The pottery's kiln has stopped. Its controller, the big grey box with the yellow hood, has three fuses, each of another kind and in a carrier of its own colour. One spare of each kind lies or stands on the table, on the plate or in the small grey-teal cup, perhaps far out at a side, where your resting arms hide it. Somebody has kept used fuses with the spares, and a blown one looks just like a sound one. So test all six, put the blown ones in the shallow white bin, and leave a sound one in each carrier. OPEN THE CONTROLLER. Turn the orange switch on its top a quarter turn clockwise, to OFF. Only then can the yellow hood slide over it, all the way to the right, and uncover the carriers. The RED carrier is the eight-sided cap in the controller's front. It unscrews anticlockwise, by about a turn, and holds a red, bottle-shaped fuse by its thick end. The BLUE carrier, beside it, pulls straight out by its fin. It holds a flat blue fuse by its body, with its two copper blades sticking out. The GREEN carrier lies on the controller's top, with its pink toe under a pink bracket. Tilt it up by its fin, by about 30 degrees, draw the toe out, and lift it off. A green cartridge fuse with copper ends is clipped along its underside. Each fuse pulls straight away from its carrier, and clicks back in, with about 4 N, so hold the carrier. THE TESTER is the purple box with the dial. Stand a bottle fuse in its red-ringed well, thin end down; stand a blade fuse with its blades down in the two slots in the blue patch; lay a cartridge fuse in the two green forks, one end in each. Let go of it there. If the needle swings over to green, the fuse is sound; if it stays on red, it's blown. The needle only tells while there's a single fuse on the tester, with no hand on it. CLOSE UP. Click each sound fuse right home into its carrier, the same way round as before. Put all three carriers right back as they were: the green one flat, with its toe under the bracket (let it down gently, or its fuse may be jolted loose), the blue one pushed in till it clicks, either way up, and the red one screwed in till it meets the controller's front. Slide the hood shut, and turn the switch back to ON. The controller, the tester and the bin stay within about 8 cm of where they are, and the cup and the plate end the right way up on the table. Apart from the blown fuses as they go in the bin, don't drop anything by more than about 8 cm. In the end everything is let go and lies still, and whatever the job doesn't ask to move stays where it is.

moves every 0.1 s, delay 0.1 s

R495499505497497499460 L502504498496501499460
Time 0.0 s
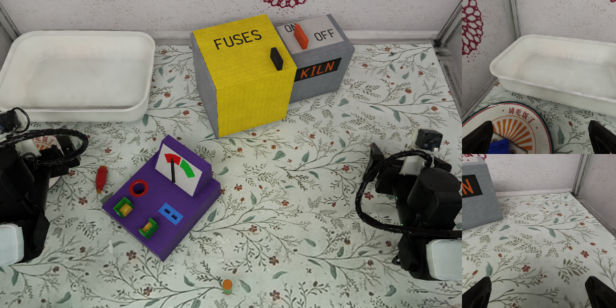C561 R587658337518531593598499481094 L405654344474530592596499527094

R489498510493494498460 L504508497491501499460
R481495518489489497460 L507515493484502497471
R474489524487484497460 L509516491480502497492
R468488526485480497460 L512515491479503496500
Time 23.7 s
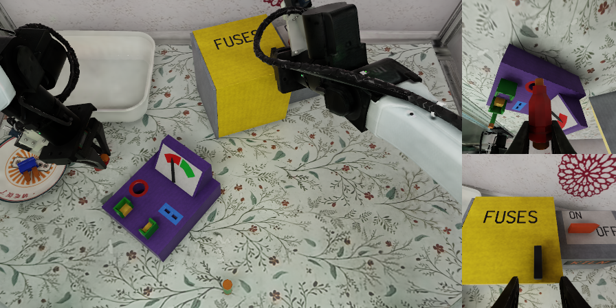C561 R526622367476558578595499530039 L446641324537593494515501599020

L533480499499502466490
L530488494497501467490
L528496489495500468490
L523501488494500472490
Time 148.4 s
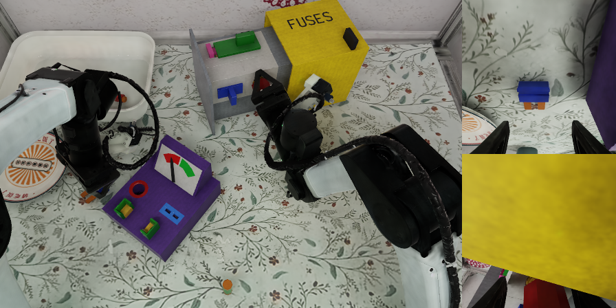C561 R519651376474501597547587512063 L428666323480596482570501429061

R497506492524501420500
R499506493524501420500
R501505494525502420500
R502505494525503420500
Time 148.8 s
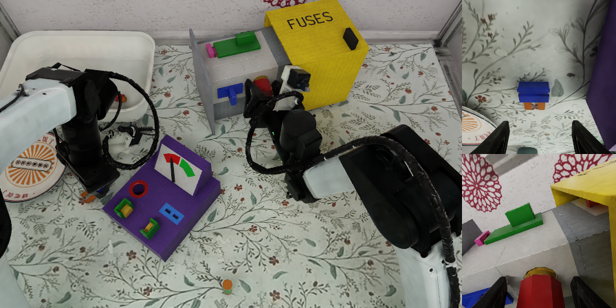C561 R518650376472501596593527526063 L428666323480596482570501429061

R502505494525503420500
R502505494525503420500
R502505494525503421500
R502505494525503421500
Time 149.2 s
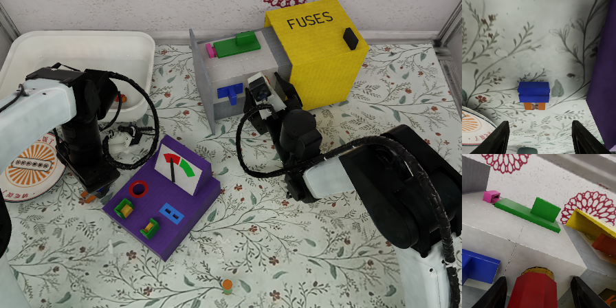C561 R518649376473500596583450524063 L428666323480596482570501429061

R502505494518502443500
R501505494512502464500
R501505494506501482500
R501505494504501491500
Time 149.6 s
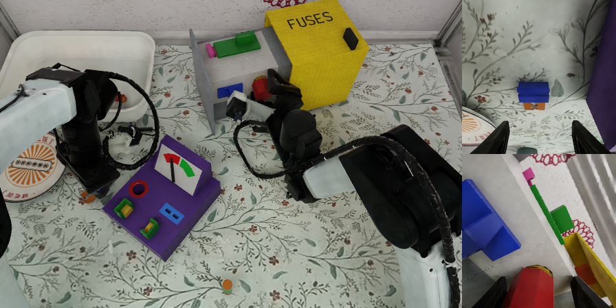C561 R518649376473500596545412512063 L428666323480596482570501429061

R501505494502501495500
R501505494
R501505495
R500503497
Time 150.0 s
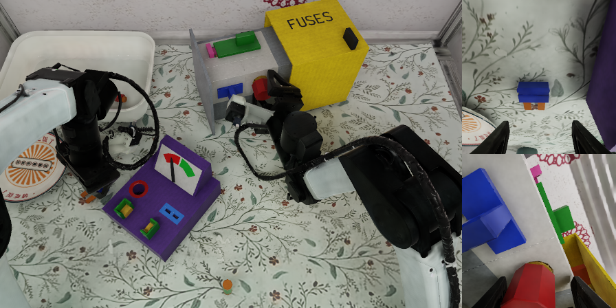C561 R518650375473499596539409510063 L428666323480596482570501429061

R500502498
R500503499
R499504499
R499505499
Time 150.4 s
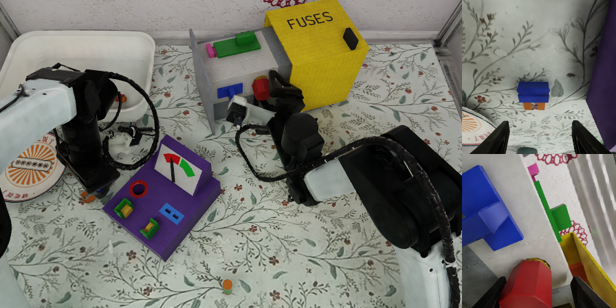C561 R519649374474498597540409509063 L428666323480596482570501429061

R499505500
R499504500
R499503500
hold
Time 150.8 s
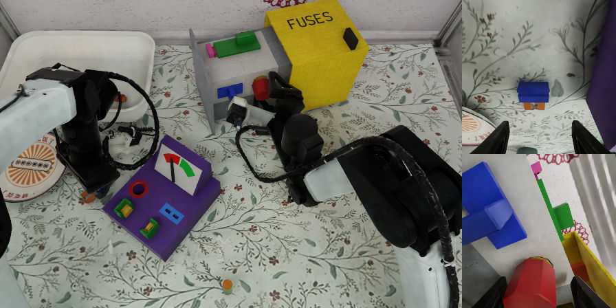C561 R519650374474499597539409509063 L428666323480596482570501429061

hold
R496501498499499501489
R493501497499498501489
R492502497499497501493
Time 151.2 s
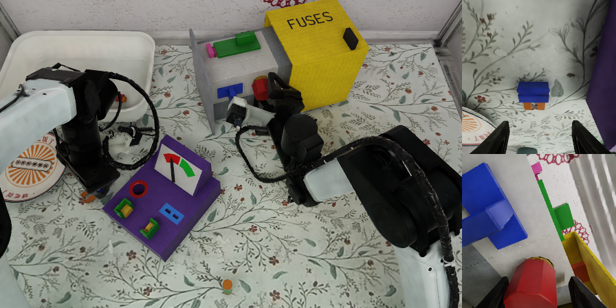C561 R519650374474499597540409509056 L428666323480596482570501429061

R495502498
R497501499
hold
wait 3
R499501500500499500460
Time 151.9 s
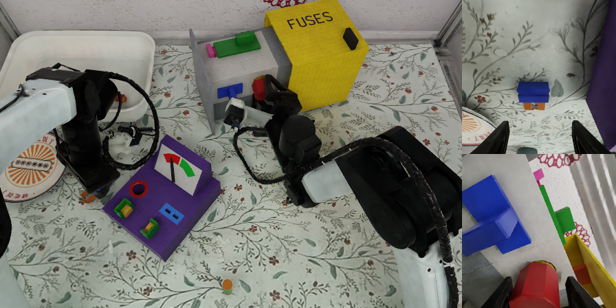C561 R517650374473499596540409510052 L428666323480596482570501429061

R499501501500499500460
R499501501500500500464
R499501501500500500463
R499501501493499520463
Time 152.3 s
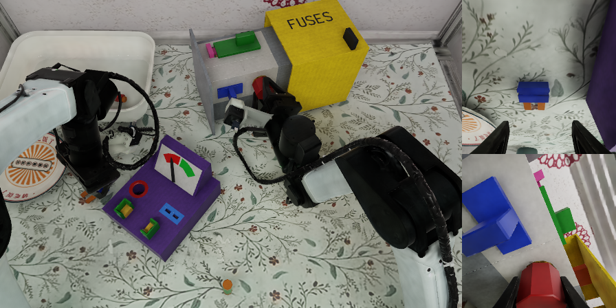C561 R517650374473499596540409510038 L428666323480596482570501429061

R499501501487499540490
R499501501482498556490
R499501501479498565490
R498501502478497569490
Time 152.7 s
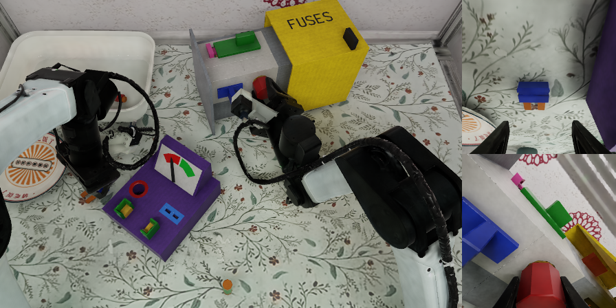C561 R518650374473499596569430518038 L428666323480596482570501429061

R498502502477497571490
R498502502477497572490
R497502502477497572490
R497502502477496573490
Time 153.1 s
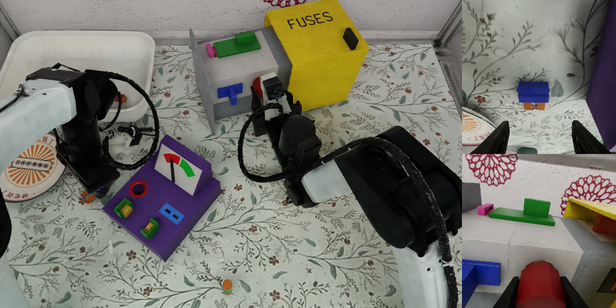C561 R519650374474499597596494526038 L428666323480596482570501429061

R496502502477496573490
R496502502477496573490
R496502502477496573490
R495502502477496572490
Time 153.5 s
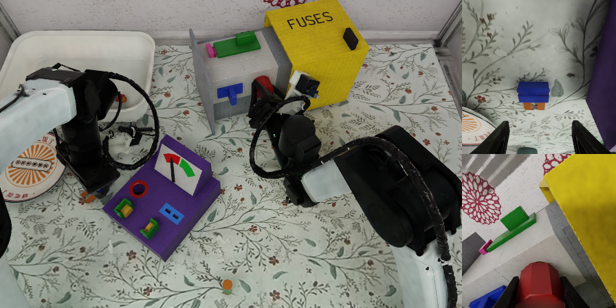C561 R519651375474499597575563520038 L428666323480596482570501429061

R495502501477496572490
R495501501483496552490
R495501501490497532490
R494501500493497521490
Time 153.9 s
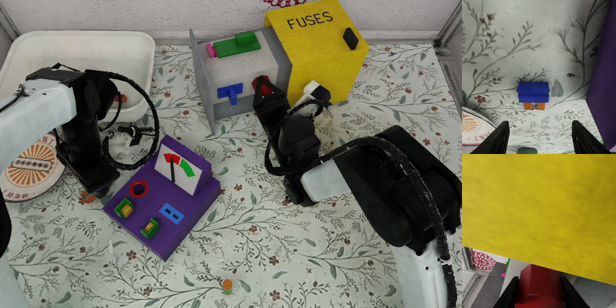C561 R519652375474500597530595508038 L428666323480596482570501429061

R494501500494497518490
R494500500494497517490
R494501500495497516490
R494500500495497515490
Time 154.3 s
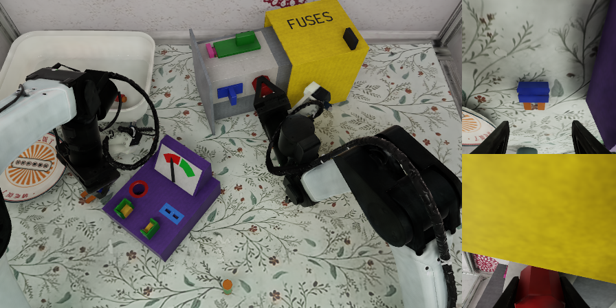C561 R519652375474500597527596507038 L428666323480596482570501429061

R495500500495497515490
R495500500495497514490
R495500500495497513490
R495500500496497513490
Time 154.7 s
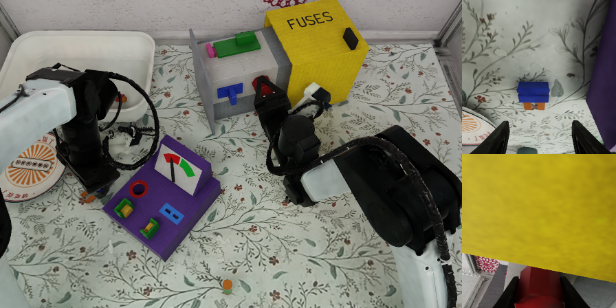C561 R519652375474500597524597507038 L428666323480596482570501429061

R495500500496498511490
R495500500496498511490
R495500500496498511490
R496500500498498506490
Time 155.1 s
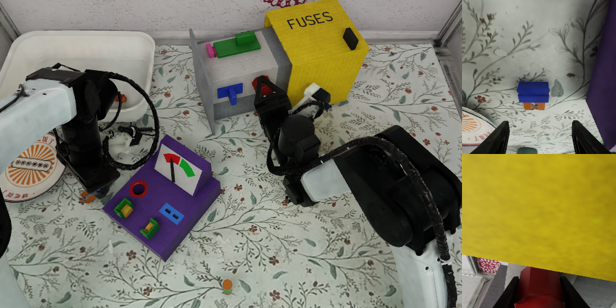C561 R519652375474500597523597506038 L428666323480596482570501429061

R495500500499498501490
R495500500499498501523
R496500500499498501523
R496500500500498500521
R503499500503502493500
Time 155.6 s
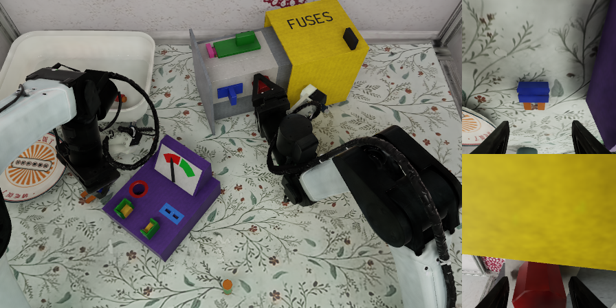C561 R516653374470501595513599503059 L428666323480596482570501429061

R510498496504504489500
R512497491505505488500
R515497483505505488500
R516493477506504488500
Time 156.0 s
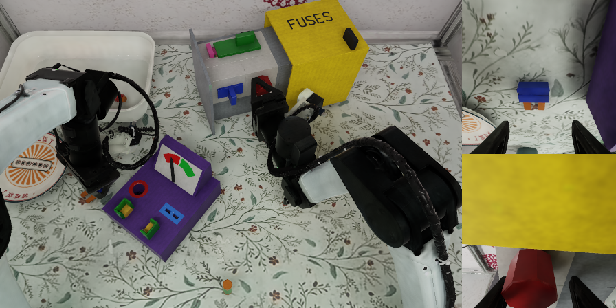C561 R515655373468503595511599500060 L428666323480596482570501429061

R517488476507505489500
R518488479507505489500
R515484485508505485500
R511476490511504481500
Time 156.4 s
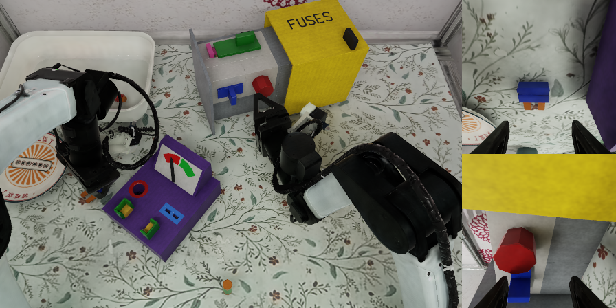C561 R516659365466507594513599497060 L428666323480596482570501429061

R507470492513503475500
R504473491513502469500
R503481490512502464500
R503486489511502461500
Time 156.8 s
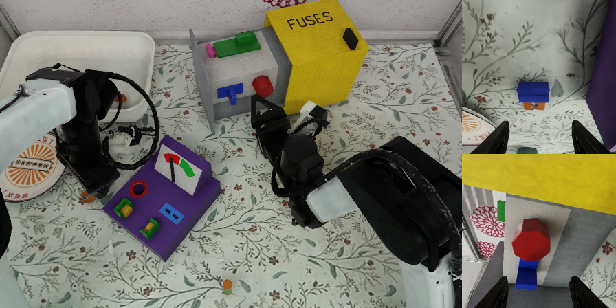C561 R515655362465507593523597502060 L428666323480596482570501429061

R503489490512502459500
R503489491512502458500
R503489493513502458472
R503489494513502458472
